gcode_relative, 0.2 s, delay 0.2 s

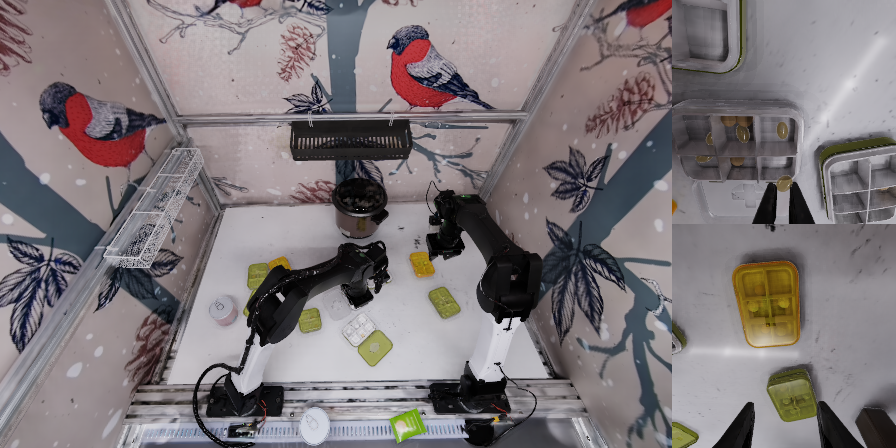R 379 -283 124, -2 -1 -100, 5 -100 0, 42. L 267 -8 46, 1 -2 -100, -89 -45 0, 8. Camera -118 50 887, 65 0 -76, -1 -100 -1

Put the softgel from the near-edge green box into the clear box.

T1 G91 G1 X0.0 Y0.0 Z0.0 A0.0 B0.0 C0.0 S41.5
T2 G91 G1 X0.6 Y0.3 Z-2.0 A0.3 B0.3 C0.0 S3.2
